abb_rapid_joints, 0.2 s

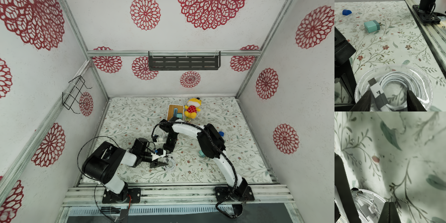R joints 46 138 108 -72 -31 -25, 228 58 18, -46 24 -85, 81 -29 -52, 0. L joints -24 93 18 26 59 44, 176 67 46, -4 -92 -38, -100 4 0, 44. Camera -134 62 879, 64 -1 -77, -2 -100 0
T_ROB_R: MoveAbsJ [46.4,137.6,108.4,-71.6,-31.2,-25.3], vmax, fine, tool0;
T_ROB_R: g_MoveTo 0.0;
T_ROB_L: MoveAbsJ [-24.3,92.9,17.7,25.9,58.6,43.6], vmax, fine, tool0;
T_ROB_L: g_MoveTo 44.0;

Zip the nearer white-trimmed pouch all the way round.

T_ROB_R: MoveAbsJ [41.6,121.5,93.2,-64.8,-26.6,-23.2], vmax, fine, tool0;
T_ROB_R: g_MoveTo 13.2;
T_ROB_L: MoveAbsJ [-25.4,87.7,16.3,22.0,53.3,39.3], vmax, fine, tool0;
T_ROB_L: g_MoveTo 44.2;
